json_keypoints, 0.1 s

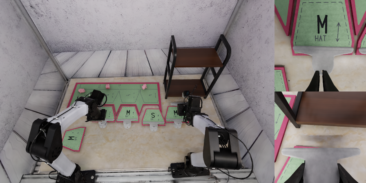R 353 -345 75, 71 -2 -70, -3 -100 0, 49. L 311 190 71, 17 -2 -99, -9 -100 0, 4. Camera -135 -36 892, 62 -2 -79, -7 -100 -3
{"right": {"points": [267.3, -342.0, 159.5, 353.9, -310.0, 75.3, 351.6, -379.5, 75.3]}, "left": {"points": [290.7, 192.5, 189.0, 309.9, 178.1, 70.8, 312.0, 202.2, 70.6]}}

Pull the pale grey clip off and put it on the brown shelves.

{"right": {"points": [293.8, -367.0, 159.6, 385.1, -347.1, 79.4, 380.2, -402.0, 79.1]}, "left": {"points": [293.0, 189.9, 189.8, 315.1, 176.6, 72.1, 317.4, 199.9, 72.2]}}
